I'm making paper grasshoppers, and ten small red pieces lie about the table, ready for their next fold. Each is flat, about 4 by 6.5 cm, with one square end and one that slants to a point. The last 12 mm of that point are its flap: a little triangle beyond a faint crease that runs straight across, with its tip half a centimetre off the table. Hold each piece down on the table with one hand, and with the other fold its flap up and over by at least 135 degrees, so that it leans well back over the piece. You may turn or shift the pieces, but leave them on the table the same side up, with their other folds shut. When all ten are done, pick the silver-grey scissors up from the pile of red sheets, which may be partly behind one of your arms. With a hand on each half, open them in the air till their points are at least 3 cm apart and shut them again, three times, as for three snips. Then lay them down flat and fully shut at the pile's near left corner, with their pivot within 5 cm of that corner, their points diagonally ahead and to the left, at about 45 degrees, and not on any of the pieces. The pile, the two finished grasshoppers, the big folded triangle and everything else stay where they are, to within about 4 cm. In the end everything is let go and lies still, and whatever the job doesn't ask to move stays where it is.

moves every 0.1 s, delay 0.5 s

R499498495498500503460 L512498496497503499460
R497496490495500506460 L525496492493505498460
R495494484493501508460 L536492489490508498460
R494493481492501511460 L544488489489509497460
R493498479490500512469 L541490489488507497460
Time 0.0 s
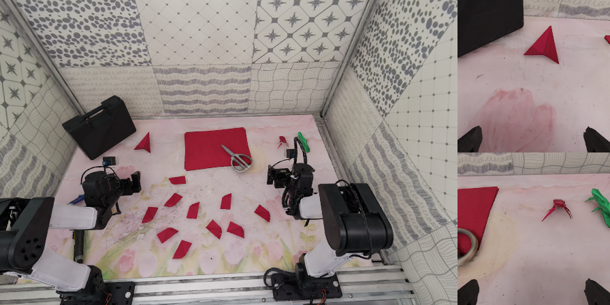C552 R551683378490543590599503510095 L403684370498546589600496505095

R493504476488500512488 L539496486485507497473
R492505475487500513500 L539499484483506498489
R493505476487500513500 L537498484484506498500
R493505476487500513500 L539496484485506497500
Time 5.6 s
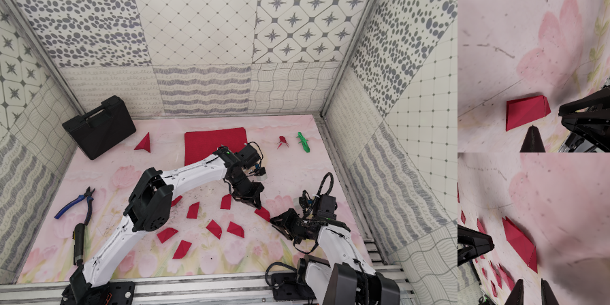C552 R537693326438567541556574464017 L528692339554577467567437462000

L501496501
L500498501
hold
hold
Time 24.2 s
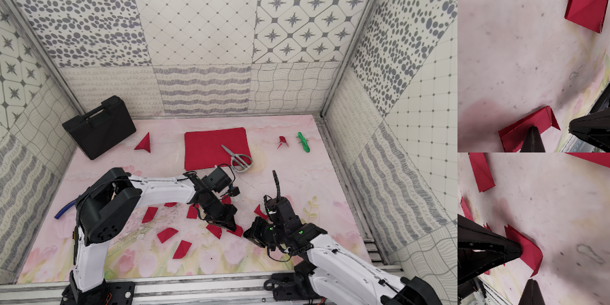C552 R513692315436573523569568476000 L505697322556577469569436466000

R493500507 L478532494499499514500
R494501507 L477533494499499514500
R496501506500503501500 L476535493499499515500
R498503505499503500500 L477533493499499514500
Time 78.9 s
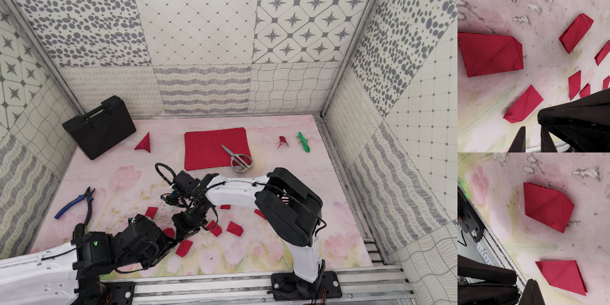C552 R458686309450577459557564551000 L456685307547579538562439549015

R476516535498509495500 L468518508498497499500
R476519535498509495500 L472518509498498498500
R477521535498509494500 L476518508499499497500
R485521527498507494500 L486514504499502497500
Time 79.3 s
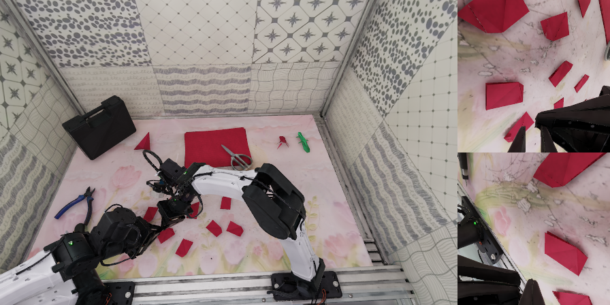C552 R446682318447575462559566547000 L444681315543575549552434555015

R489522524498506494500 L492512505501503496500
R492522521499506494500 L494511506501503496500
R491522521499506495500 L494511507501501496500
R497525516499505495500 L498513506501501496500
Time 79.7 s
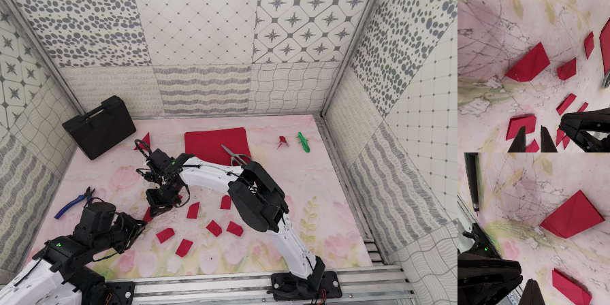C552 R435681327444575465562566542000 L430685320536576554545435561015

R502527511499503495500 L504513504502503496500
R505527508499503495500 L506514503502503496500
R505526508500502496500 L506512504502503497500
R504524508500502496500 L505508504502502497500
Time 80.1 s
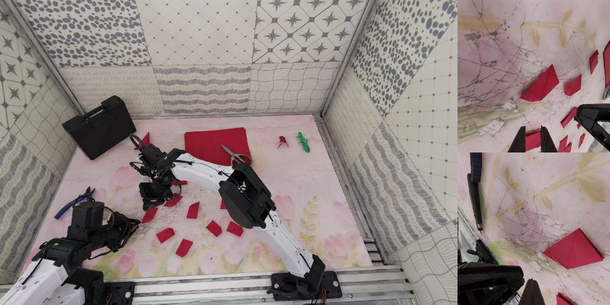C552 R428682333443575467564566539000 L424688323534576555542435563015

R504526508500502497500 L505507504502502497500
R505528508500502497500 L505508504502502497500
R504529508501502497500 L505510502501501497500
R505528508500502496500 L505509501501501497500
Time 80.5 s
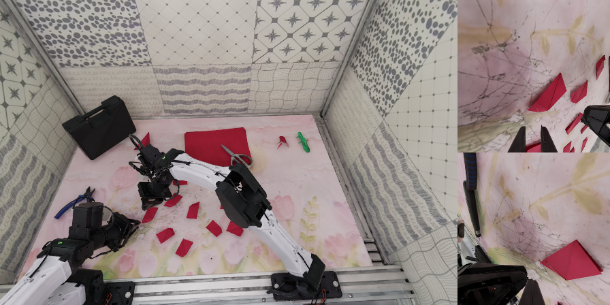C552 R427685334443575467565566538000 L423691323535576555542435563015

R504526508500502497500 L505507501501501497500
R504525508500502497500 L504505501501501497500
R504524508501502497500 L503505500500501497500
R504525507500502496500 L503505498500501497500
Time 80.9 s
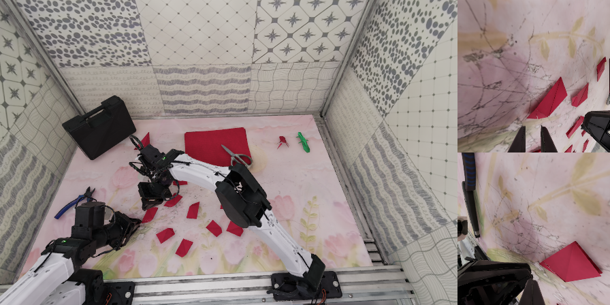C552 R427686335443575467566566537000 L423693325535575556542434562015

R505525507500502496500 L504504497500501497500
R505522506500502496500 L504504497500501497500
R504514505 L504504497500501497500
R501504503 L503503497500501497500
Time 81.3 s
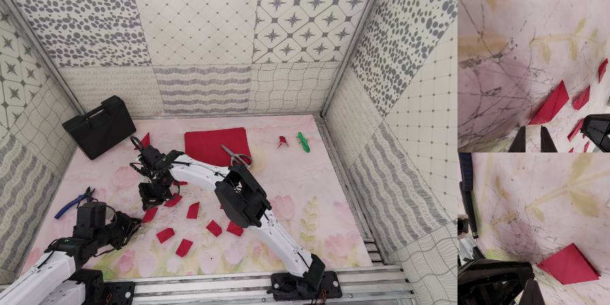C552 R427686335443575467566566537000 L423694326535575556542434562015

R498498501 L503501499
R498497499 L502500500
R499497499
R499497499
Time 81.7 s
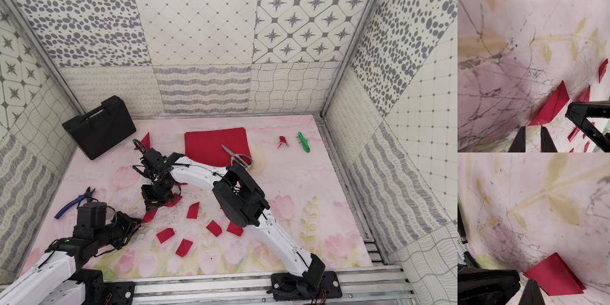C552 R428692336445577468568564536000 L424695326536575556542434562015

R499497500
R499498500
R501498500 L498504500499498500500
R502499500 L497507500
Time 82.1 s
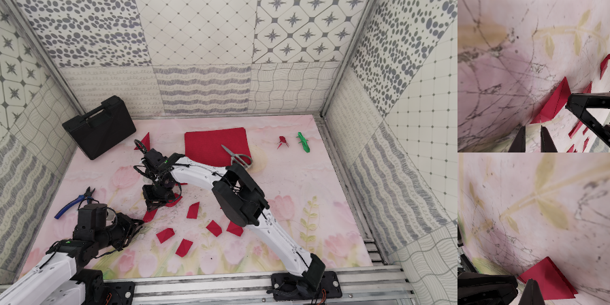C552 R429693337445578469569563536000 L425695325538574556542432561015

R502501500 L498507502498498501500
R502502499 L499505504
R502502498 L500503505
R501502499 L500503505
R501502499 L500502505
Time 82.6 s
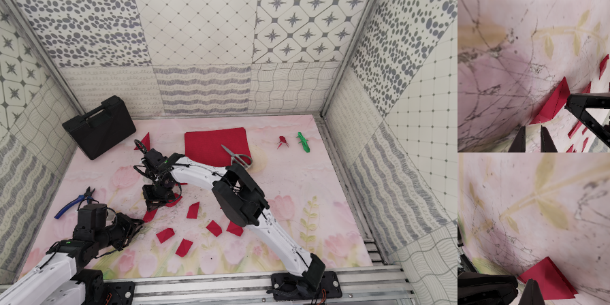C552 R429693337445578469569563536000 L425695325538573556541432561015

R500502500 L501502504
R501504499 L500502502
R501505499 L500501501
R508519497499500496500 L499500501499499502500
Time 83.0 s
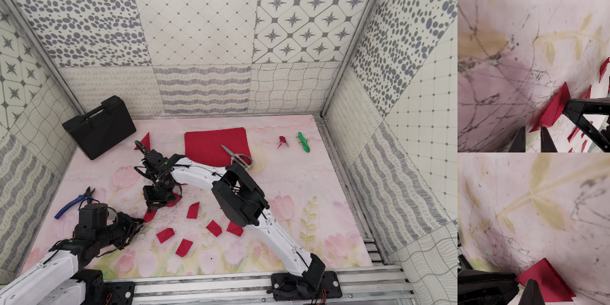C552 R429694337446578469569563536000 L425697327538573557540431561015

R515531495498501491500 L500498502
R517534495497501490500 L500497502500500501500
R519537493497501488500 L502492505501501501500
R523542491496501486500 L505487508503501500500
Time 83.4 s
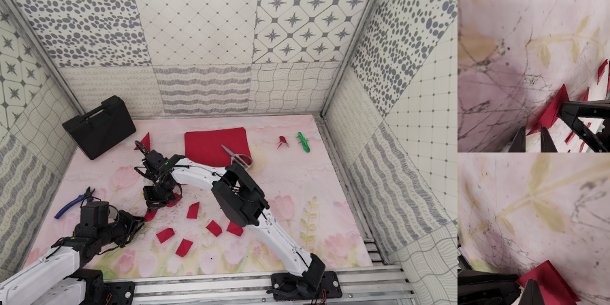C552 R429695337445578469569563536000 L425697328539573557539431561015

R521540490495500486500 L507482512504502500500
R520538489495500487500 L509478516506502499500
R520539488495500487500 L509477518506502499500
R521540487495500486500 L508477519506501498500
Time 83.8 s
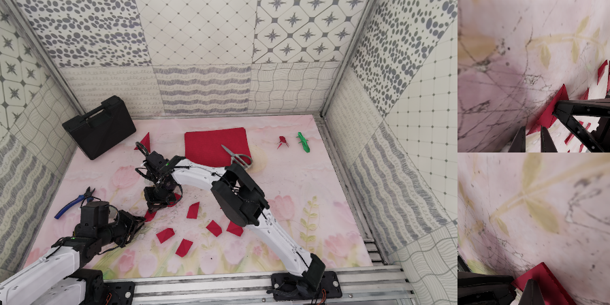C552 R429696337445578469569563536000 L425697328539573557539431561015

R520538489495500487500 L506479518505501499500
R520536491495500488500 L505481516504500500500
R520536494496501488500 L501487506501499501500
R520535497497501488500 L496493496497499503500
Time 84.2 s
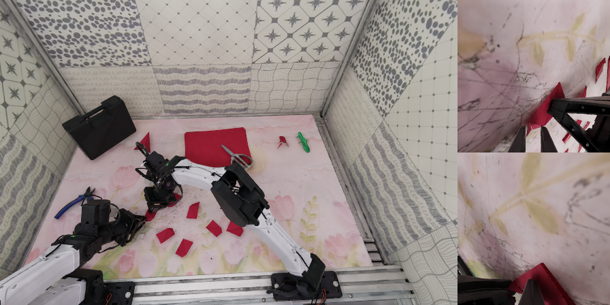C552 R429696337445578469569563536000 L426695329539573556540431561015

R519534496497501489500 L493501488495498503500
R518533495497501489500 L492506485495498502500
R517533495497501489500 L493509485495499502500
R517532495497501489500 L492513484495498502500
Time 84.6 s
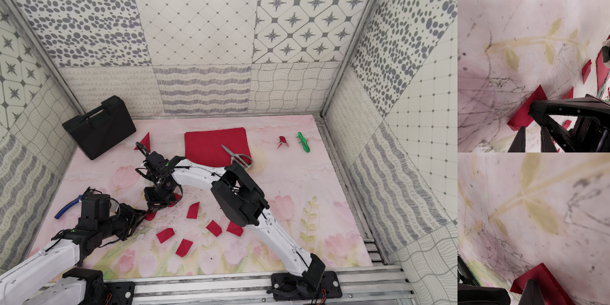C552 R429696337445578469569563536000 L427691333540571558539429559015

R517532495497501489500 L494513484495499501500
R517532495497501490500 L495511486496500501500
R516530495498501490500 L497507491497500501500
R515529495498500491500 L499505494497501501500
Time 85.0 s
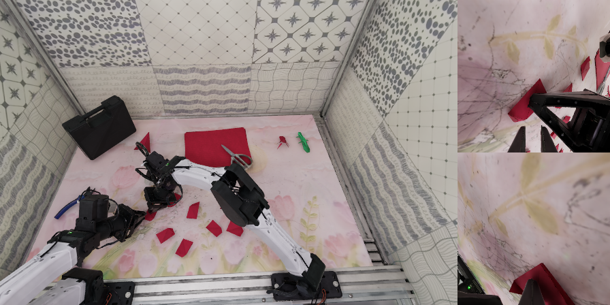C552 R429696337445578469569563536000 L427690331540571557539430560015

R515527495497500491500 L500503498499502502484
R514526495498500491500 L501503501500502503484
R514526495498500492500 L501502502500502504500
R514526495498500492500 L501501502501502503500
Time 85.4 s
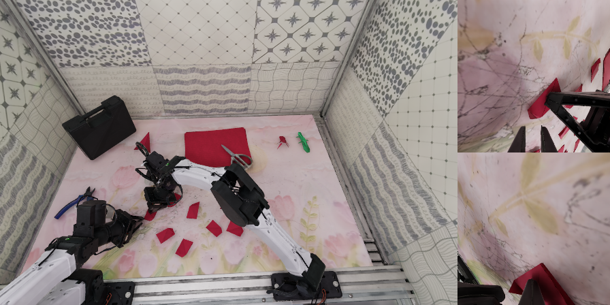C552 R429696337445578469569563536000 L425693327539573557537431562015

R514526496498500491500 L500499503502502503500
R514526495498500491500 L500498503502502503500
R514526495498500491500 L500499502502501503500
R514526495498500491500 L499499502501501503500
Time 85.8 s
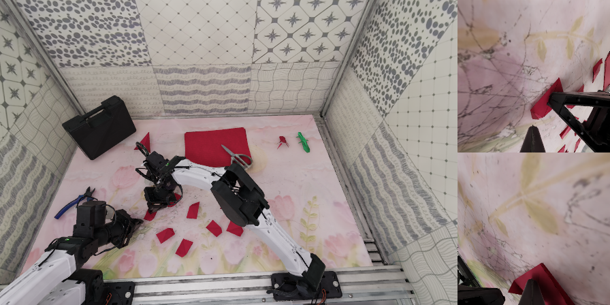C552 R429696337445578469569563536000 L425694327538573556537432563000

R514526496498500491500 L499499502
R514526496498500491500 L499498502
R514526495498500491500 L500498502
R514526495498500491500 L500497502
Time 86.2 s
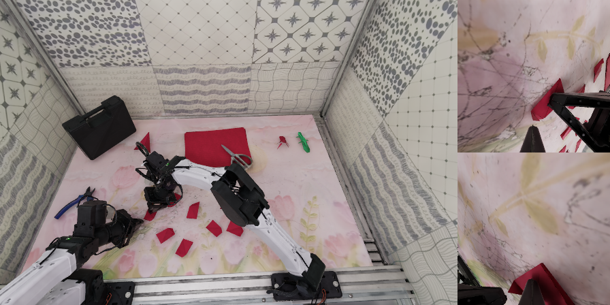C552 R429696337445578469569563536000 L425694327539573556538432563000

R514526496498500492500 L501497502
R514526496498500491500 L501497502
R514526495498500491500
R514526495498500491500
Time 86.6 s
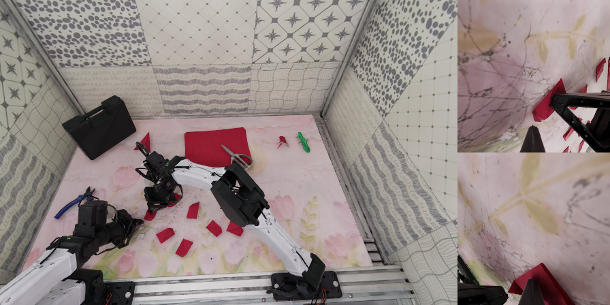C552 R429696337445578469569563536000 L425694327538574556540433563000

R514526495498500491500
R514526495498500491500
R517531495497501490500 L501503504
R520535494497501488500 L502505509
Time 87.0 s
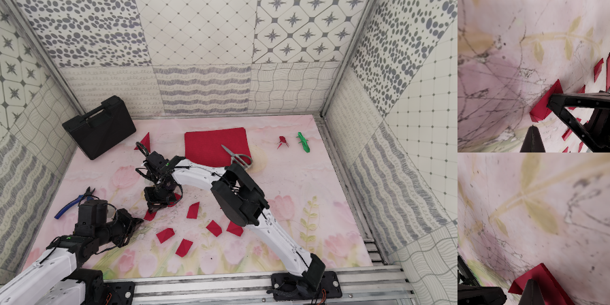C552 R429696337445578469569563536000 L425694328537574556540432562000

R521538492496501487500 L503504511
R523541490496501485500 L504500513
R521539491496501486500 L503497513504500499500
R520537491496500487500 L502496513505499499500
R521538492496501487500 L502496513505499499500
R522540490496500486500 L502496513505499499500
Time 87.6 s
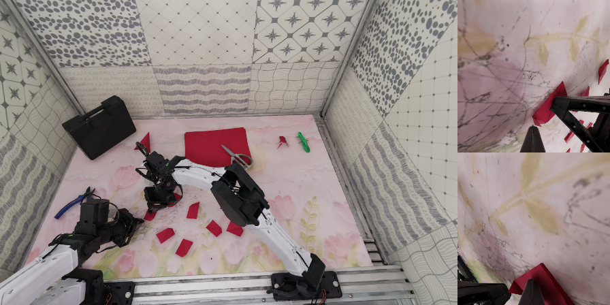C552 R429696337445578469569563536000 L425696328537576554541435564000

R521539491496500487500 L500499511504498500500
R519537490496500487500 L499501509503498500500
R520539488496500487500 L498502507502497500500
R521540487496500486500 L497505504501497501500
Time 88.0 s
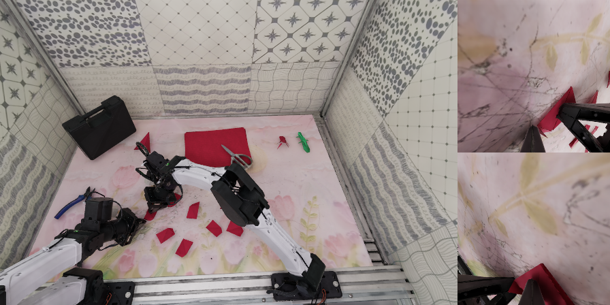C552 R429696337445577469569563536000 L426698329537577552541437565000

R520539486496500486500 L497505503
R518537487496499487500 L497505501
R514529489497499490500 L499494504502498500500
R510522492498499493500 L501483507504499498500
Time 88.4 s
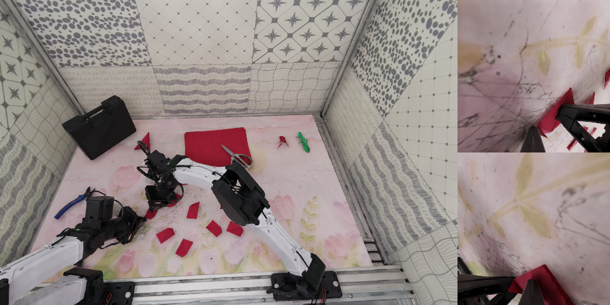C552 R429696338445577470569563535000 L426698330537576553541435564000

R508512492498499494500 L501479506503499498516
R506504492498499496500 L502478506503499498516
R505499492498499496500 L501479506503499498513
R505499493499499496500 L501488502
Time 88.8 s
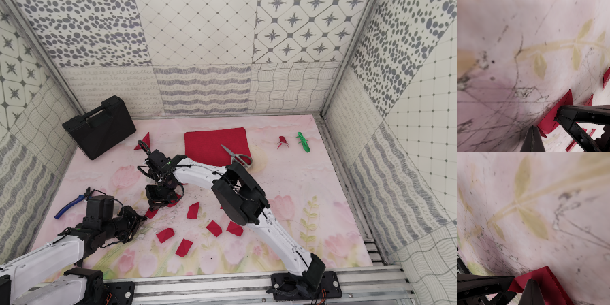C552 R430696339444577470569563535000 L426698331537576553541435564000

R503494494499499497500 L500497495497499499500
R502490494500498498500 L499499494496499500500
R501488494 L500497496497499499500
R499485495500498500500 L500495497
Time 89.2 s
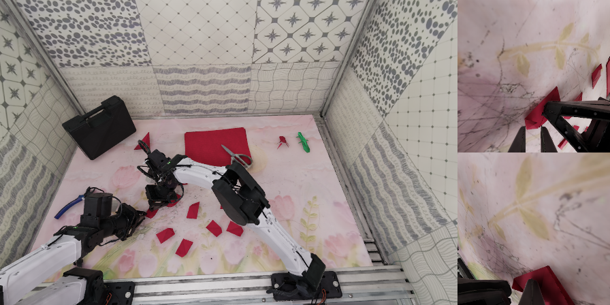C552 R429696339444577470569563535000 L426693333537574556541433562015

R497483496501498502500 L500497497
R496482496501498502500 L500497497
R496481496501498503500 L500496497
R495480496501498503500 L500496497
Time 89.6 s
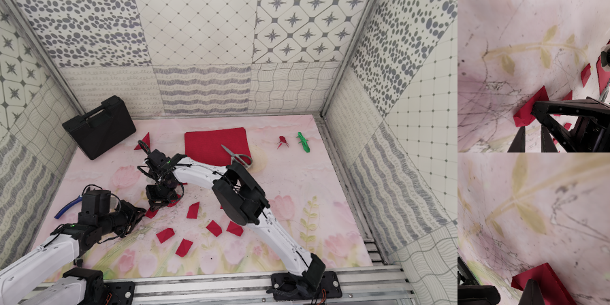C552 R430696338446578469570562534000 L426690334537574556541433561016

R495481496501498503500 L500498497
R495481496501498503500 L500500497
R496482496501498503500 L500501498
R497484495501498503500 L500501498
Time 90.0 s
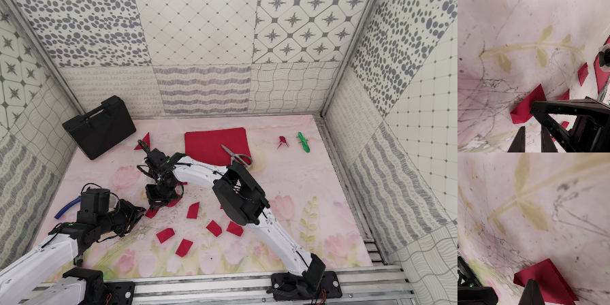C552 R430695338446579469571562534000 L426689334537574556541433561016

R497484495501498503500
R497484495501498503500
R497485496501498502500
R498488497
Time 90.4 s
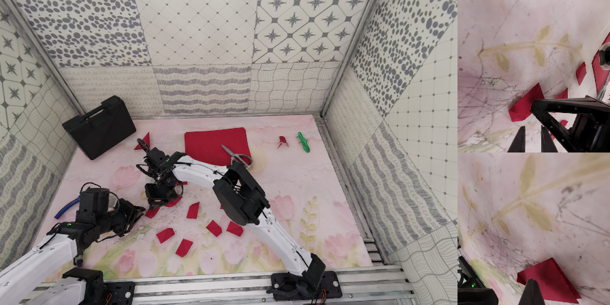C552 R430694339446578469571562534000 L426688334537574556541433561016

R499493499
R500498500
hold
hold
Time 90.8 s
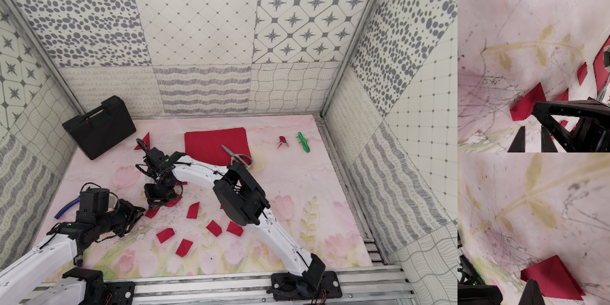C552 R430692338446578469570562535000 L426688333537574556540433562016

hold
R501505504500504500500 L500503498500505500493
R503509506500508500500 L499507496500509500493
R505514508500511500500 L499510493500514500500
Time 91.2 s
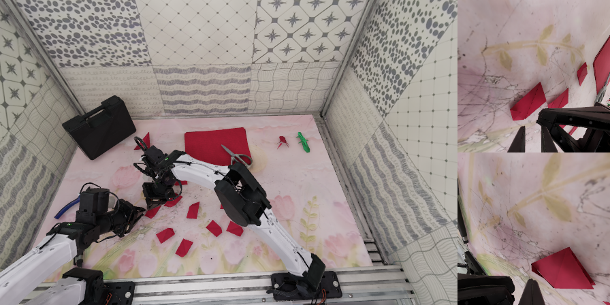C552 R429690337445578469569563536000 L426688333537574556540433563016

R506516512500514500500 L499512492500516501500
R504519513501512499500 L502519487499514499492
R503521513501509499500 L504522483497511497492
R502518511502507498500 L503521484497507496500
R506521508501506496500 L502514489499505497500
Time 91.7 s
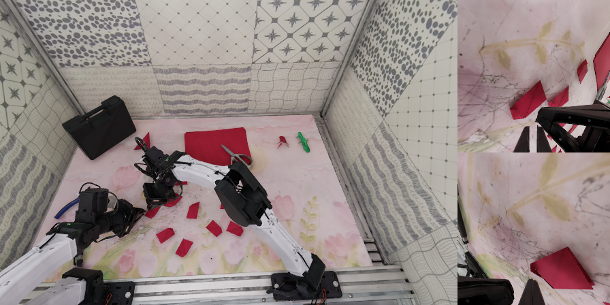C552 R430690337445577469569563535000 L426688333539574555541433561008

R509524505500505494500 L502506496501503498500
R511526505499505493500 L502503498502503499500
R510524505499504494500 L501503498
R511525504498504494500 L500502500502502500500
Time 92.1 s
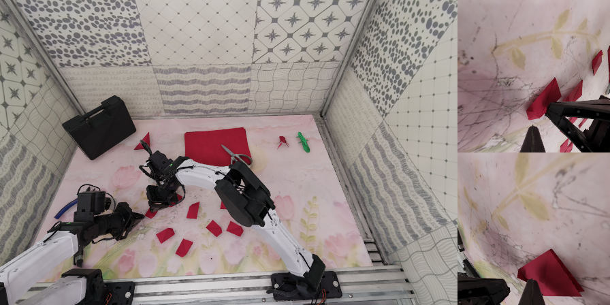C552 R431694337443577472572563529000 L426692331545575549547434559000

R511526502498504493500 L500501502502502501500
R512528501498504493500 L500500505502501502500
R512529501498504492500 L499498507503501503500
R513529502498504492500 L499496509504501504500
